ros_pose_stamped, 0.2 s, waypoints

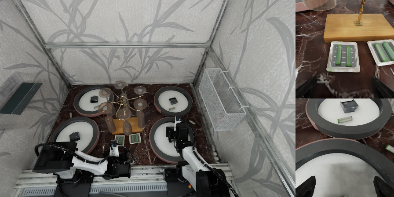R 276 -296 63, 77 -3 -63, -3 -100 1, 95. L 147 83 38, 85 0 -53, 1 -100 3, 90. Camera -139 -90 904, 63 -2 -78, -1 -100 1
right_pose: {position: {x: 0.2756, y: -0.2956, z: 0.0628}, orientation: {x: 0.903, y: -0.014, z: 0.429, w: 0.010}}
right_gripper: {position: 0.0952}
left_pose: {position: {x: 0.1474, y: 0.0831, z: 0.0381}, orientation: {x: 0.875, y: 0.013, z: 0.484, w: 0.010}}
left_gripper: {position: 0.0897}

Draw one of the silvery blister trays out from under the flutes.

left_pose: {position: {x: 0.1484, y: 0.0900, z: 0.0398}, orientation: {x: 0.868, y: 0.001, z: 0.497, w: -0.009}}
left_gripper: {position: 0.0895}
